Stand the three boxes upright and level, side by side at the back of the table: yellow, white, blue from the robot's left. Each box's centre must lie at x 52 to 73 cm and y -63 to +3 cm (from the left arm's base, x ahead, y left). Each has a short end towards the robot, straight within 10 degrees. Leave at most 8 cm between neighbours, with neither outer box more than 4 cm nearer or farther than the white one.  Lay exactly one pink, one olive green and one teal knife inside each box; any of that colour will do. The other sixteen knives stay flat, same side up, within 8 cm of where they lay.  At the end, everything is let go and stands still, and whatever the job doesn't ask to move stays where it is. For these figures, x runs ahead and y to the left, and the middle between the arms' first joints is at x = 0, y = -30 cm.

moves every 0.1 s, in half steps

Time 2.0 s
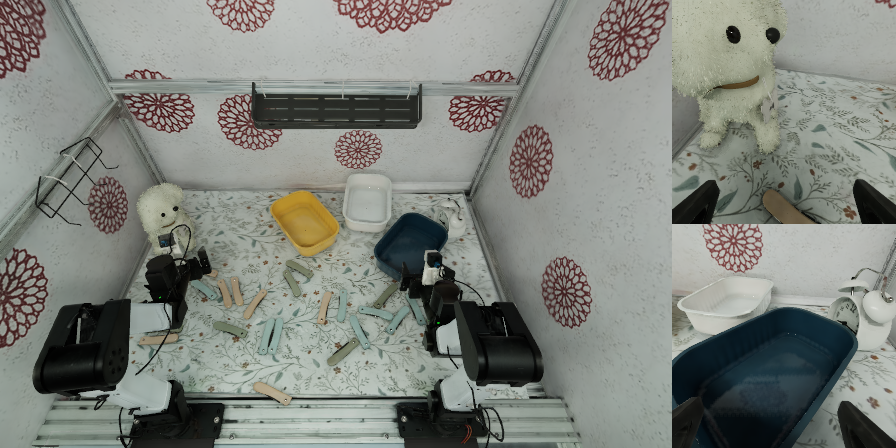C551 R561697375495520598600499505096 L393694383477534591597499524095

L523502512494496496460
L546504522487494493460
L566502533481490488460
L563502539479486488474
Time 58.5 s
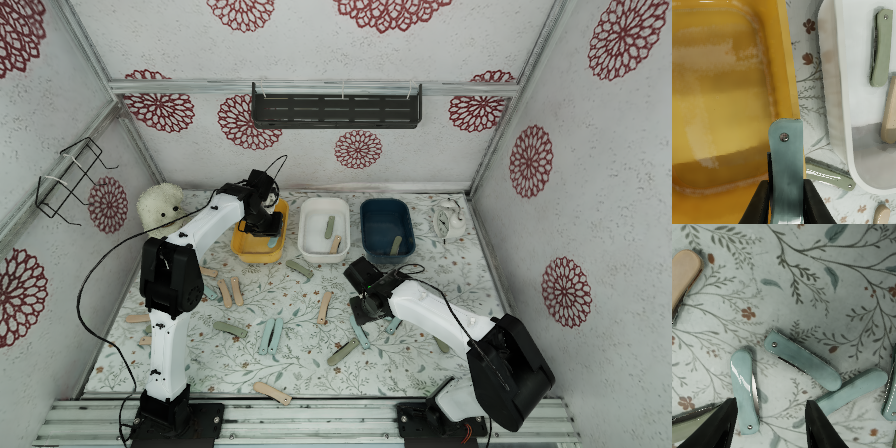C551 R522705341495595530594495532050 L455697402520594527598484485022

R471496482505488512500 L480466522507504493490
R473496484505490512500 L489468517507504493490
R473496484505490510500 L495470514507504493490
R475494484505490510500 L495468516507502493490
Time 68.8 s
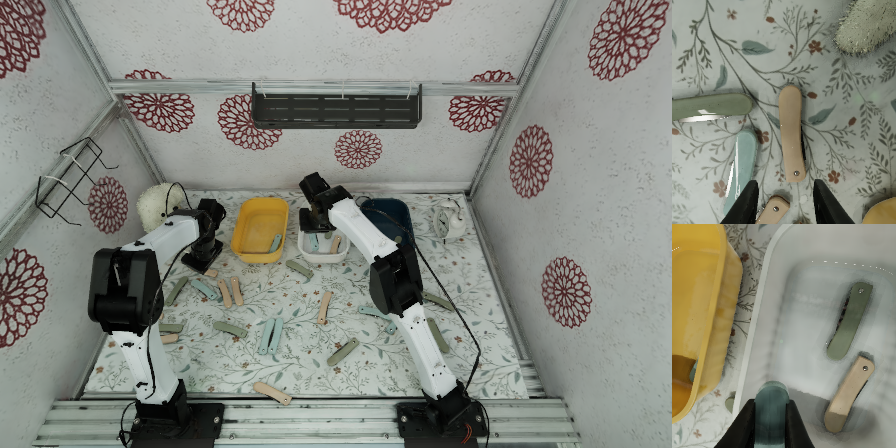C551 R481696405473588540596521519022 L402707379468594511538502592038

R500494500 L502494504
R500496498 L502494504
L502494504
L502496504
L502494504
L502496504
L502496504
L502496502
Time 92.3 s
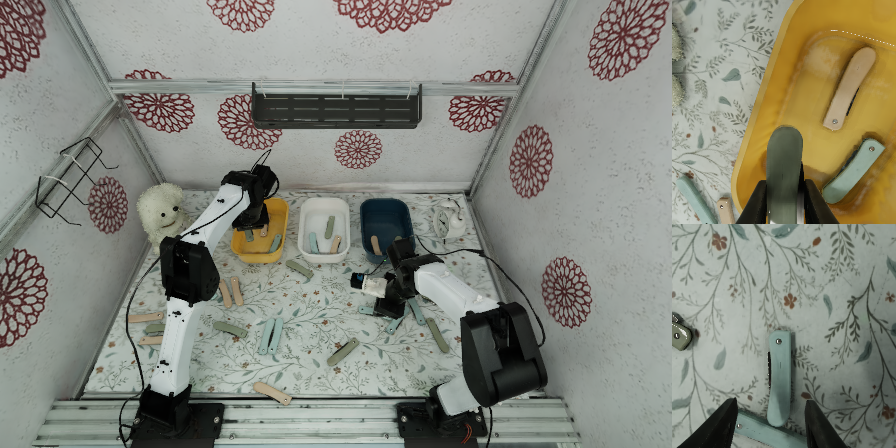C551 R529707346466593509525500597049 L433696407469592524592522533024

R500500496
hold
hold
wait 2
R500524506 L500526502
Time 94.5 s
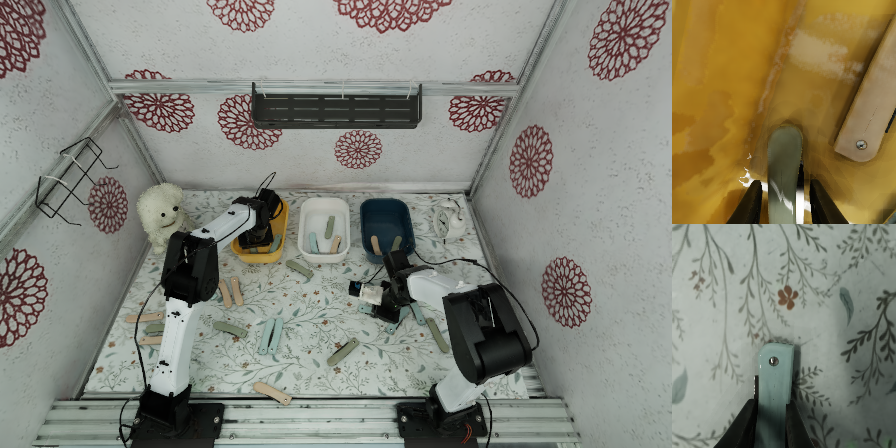C551 R528720348464593509525500597022 L433718407469592524592522532031

R506510496498500496479
R506510496498500496479 L502496500
R506510496498500496479 L502496500
R506510496 L502496500
R509486513498502496490 L502474502
R514462531498504496490 L502454500
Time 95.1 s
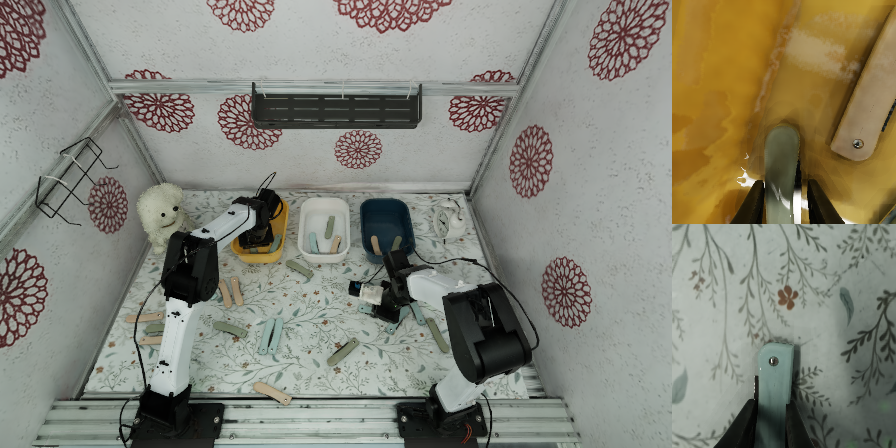C551 R528720348465593508525501597022 L433718406470592524592522532029

R516444549498518496490 L500432500
R519428562500530498490 L498418502
R525426562500542498490 L494412498502500500510
R528430556496548498490 L491414489502500502510
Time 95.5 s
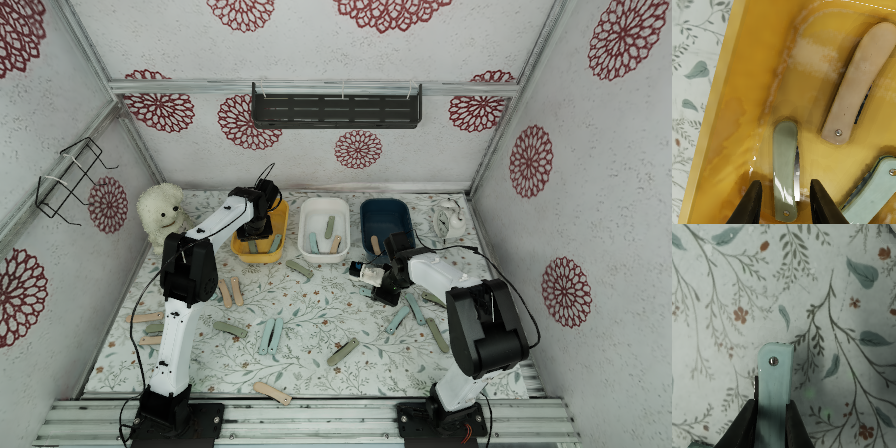C551 R529711358466593513535499594022 L434708407471592526593520532036

R528432554496552498490 L484420479500506500507
R530432557496554498490 L480426472500510496500
R531432561496556498490 L471436466500512494500
R531432563496556498490 L461450457498512494500
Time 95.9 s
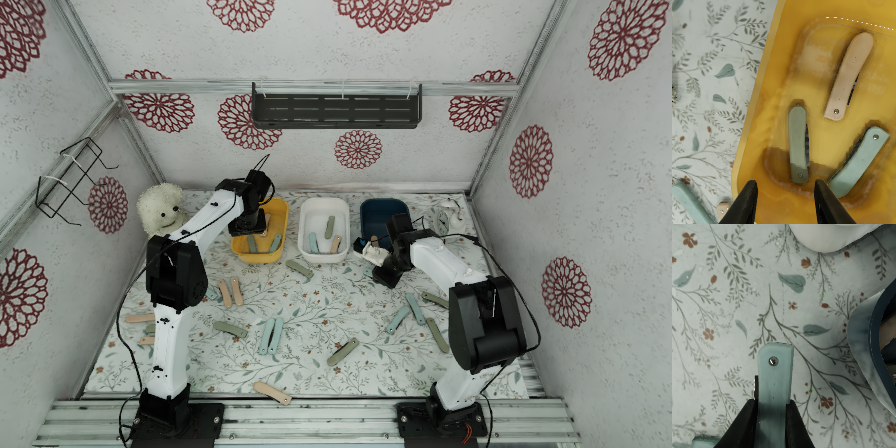C551 R530702367470593520555500584022 L431697403475593527595518527039

R533438567496556498490 L458472454498514494500
R535444569498556498490 L459486457501516492500
R536454575498556498490 L463494461505516490500
R538462577498558498490 L465494467507516491500
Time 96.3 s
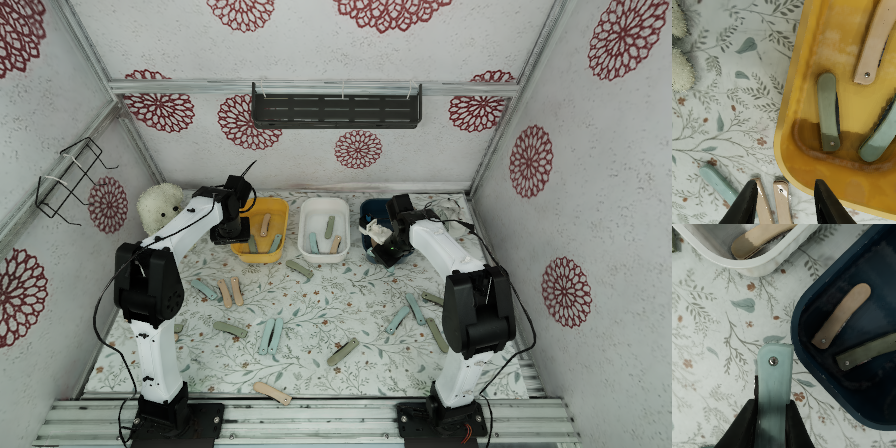C551 R532695379475594525573501569022 L424695392480595525597515520039

R540470581500558500490 L466492469509516489500
R539476583500558500490 L468492471509518489500
R541480586502556498490 L466492469509518489500
R539480587502556498490 L466492469509518491500
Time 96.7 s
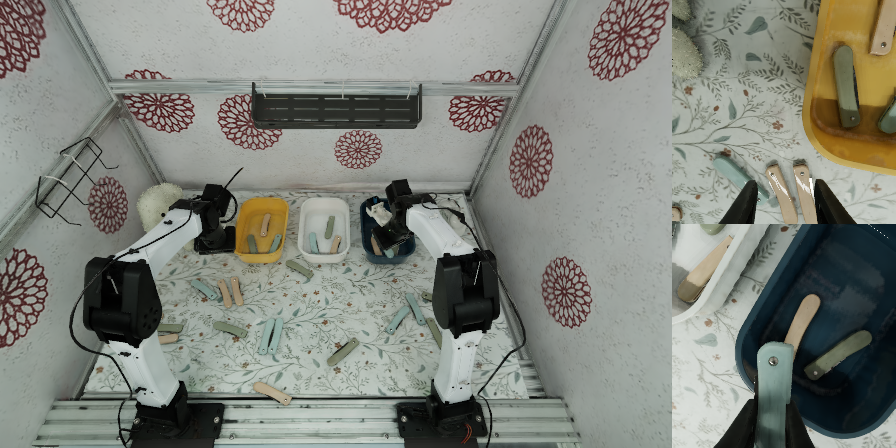C551 R535695392482594529587502549022 L418695384487595528599509514039

R539484585504556498490 L467494467509518491500
R541486586504556498490 L469494467509518491500
R538484557504544498490 L479496484507514493500
R536486551504540498490 L483496489507514493500
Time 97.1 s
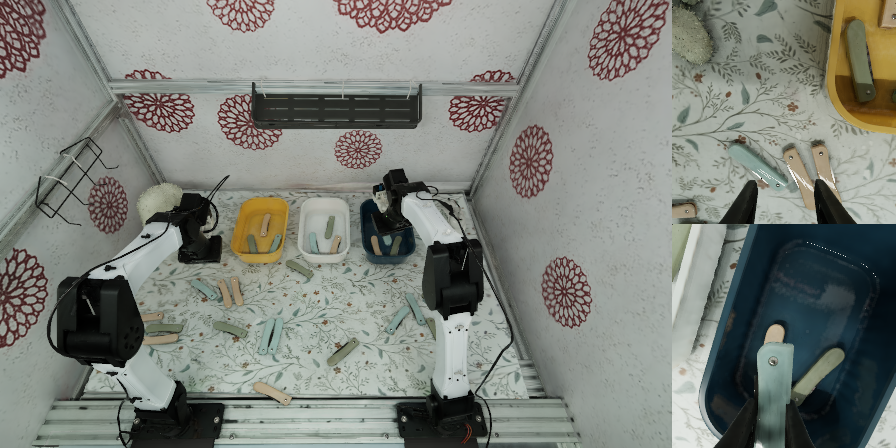C551 R537697403488594531595502530022 L413694377493595530600505507039

R535488545502538498490 L485498491506512495500
R532486555504536498490 L483502483504510494500
R533488543504532498490 L485496489504508496500
R534488531504528496490 L490494497504506496500
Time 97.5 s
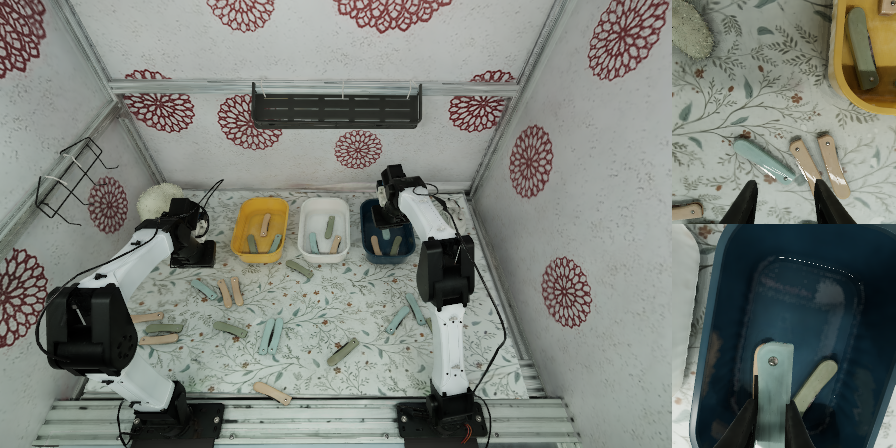C551 R538698410492594532598502518022 L410694374496595531600503503039

R532484527504526496490 L494498502504506496500
R530482530506524496490 L496500502
R530484530506522496490 L494500502
R528486526504520496490 L494498504
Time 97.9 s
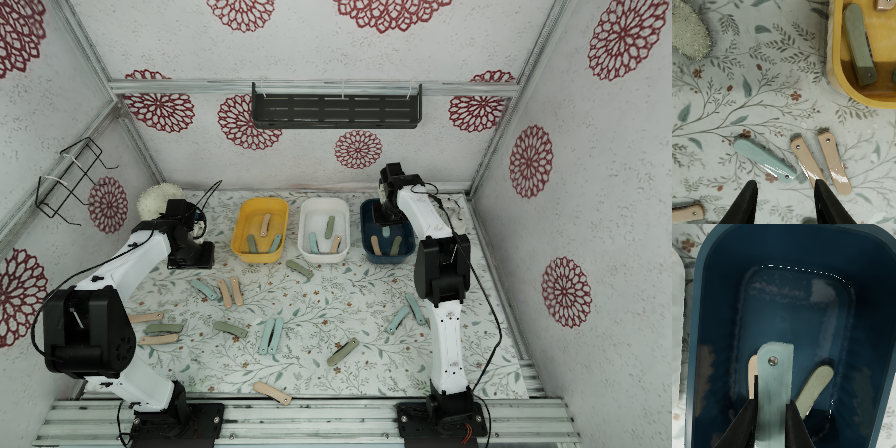C551 R539699413495595532599502511022 L410694373498595532600502501039

R528484526504520496490 L494498502
R530484526506520496490 L494498502
R529482518506518496490 L494498504
R529482514506514496490 L494498505
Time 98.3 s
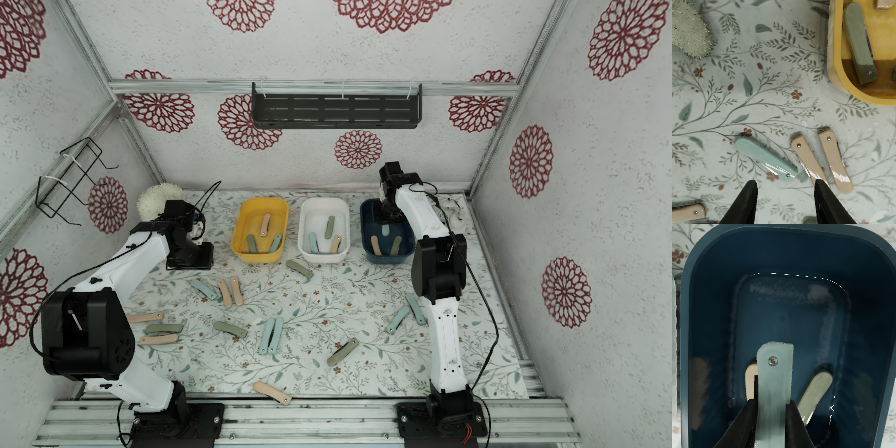C551 R539700415496595532600502507022 L409694372498595532600501500039

R527478512506512496490 L496498506
R525478512506510496490 L496498506
R525478512506510496490 L496498506
R525478514506510496490 L498500504
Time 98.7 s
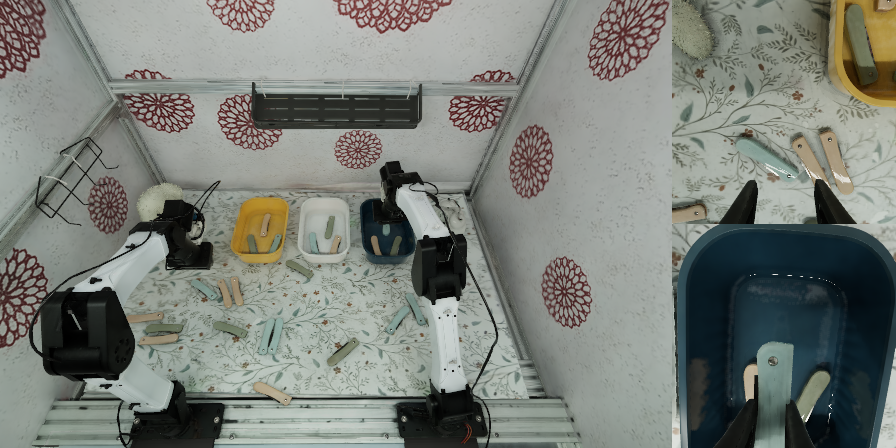C551 R540699415497594533600501505022 L409694373498595532600501501039

R521482512506508498490 L498500504
R515490507504504498490
R506496500
hold
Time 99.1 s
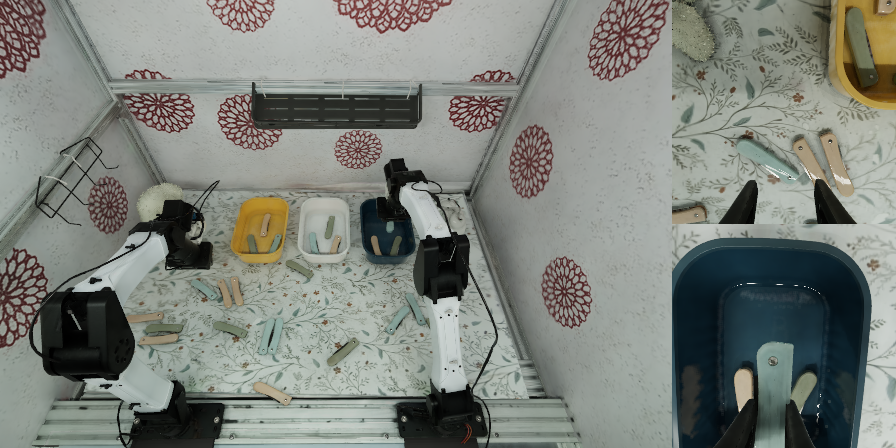C551 R543698416499594534600500502022 L409694373499594533600501501039

R496498500
R496498500
R496498500
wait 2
R500496500
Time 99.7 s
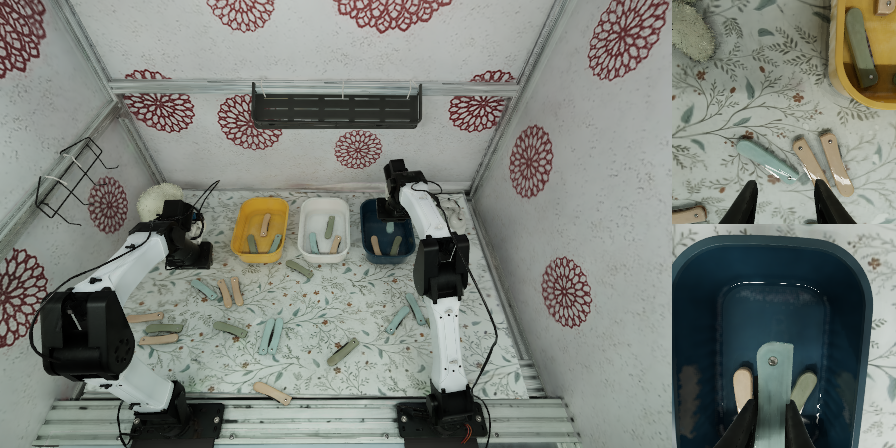C551 R543698416500594534600500502022 L409694373499594533600501501039

R500494500
R498492500
R498492500
R500490502
R500490502
R499506516
R498522530
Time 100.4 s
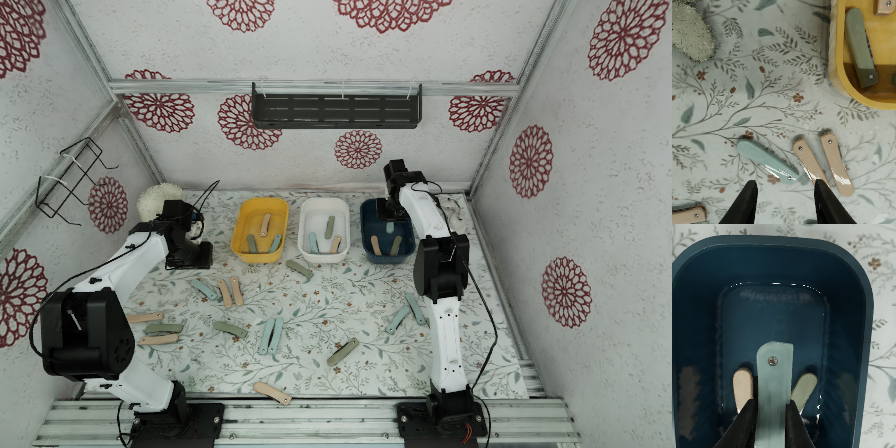C551 R543698417499594535600500502022 L409694373499594533600501501039

R499546536502498500490
R499582532
R500610524490496499490
R502614526492496499490
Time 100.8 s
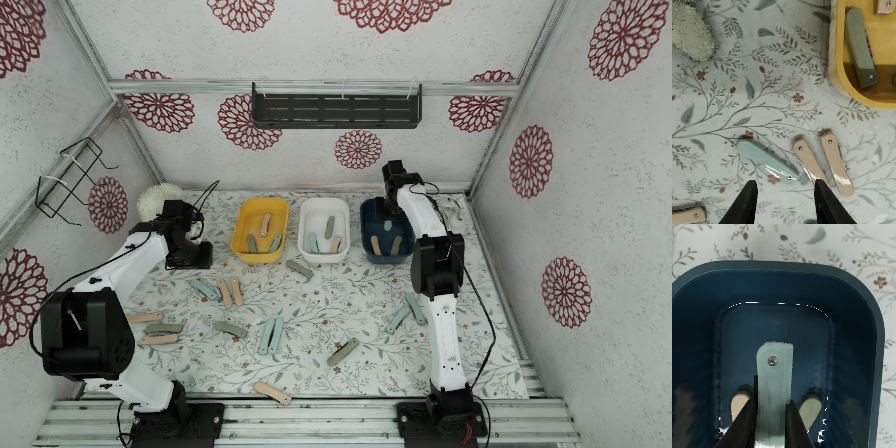C551 R542704422499593537600500502022 L409694373499594533600501501039

R502604522492496499490
R503590518
R503574512
R503564508
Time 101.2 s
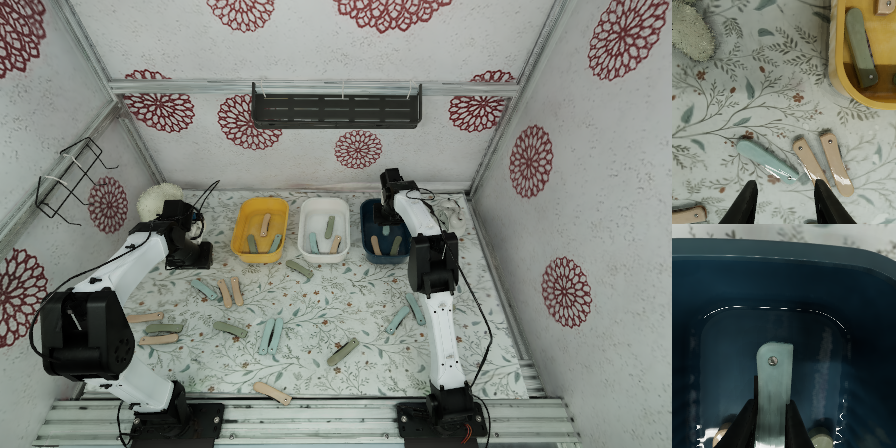C551 R542712425499593537600500503022 L409694373499594533600501501039

R504554502
R504548500
R504546498494498500514
R504544496494500500508
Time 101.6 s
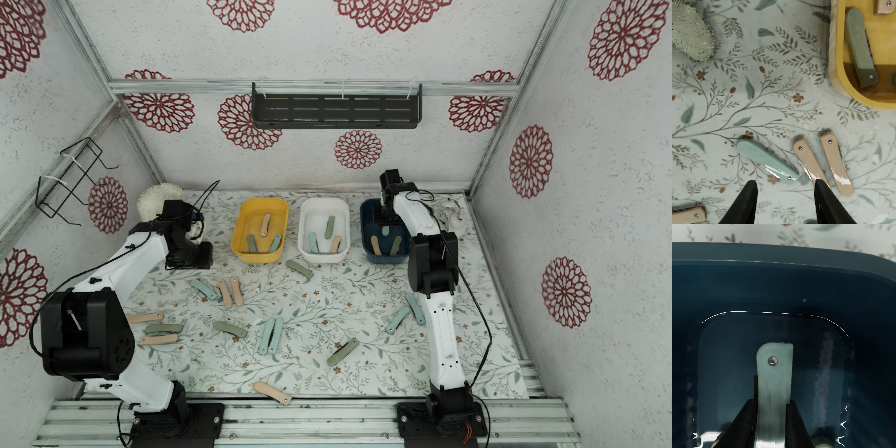C551 R542714425499593538600500503027 L409694373499594533600501501039

R504544494492500499507
R504540494492500499500
R504534496494500500500
R502526496
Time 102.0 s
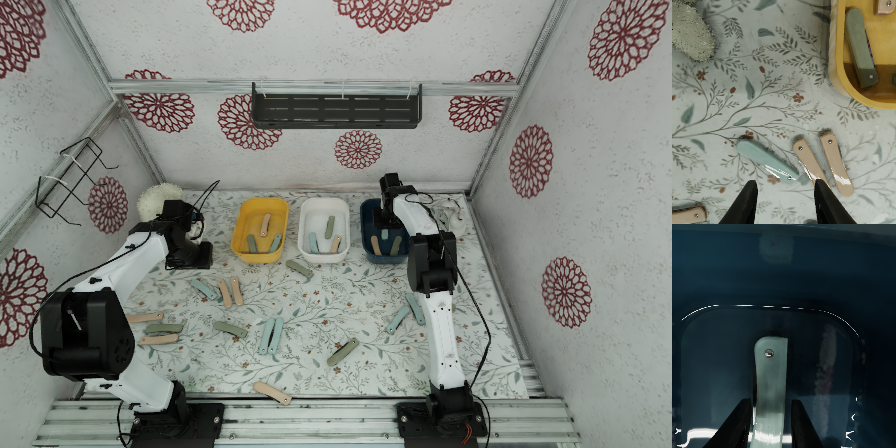C551 R543718425500593536600500503030 L409694373499594533600501501039

R500512498
R499476492
R497446484
R498422474
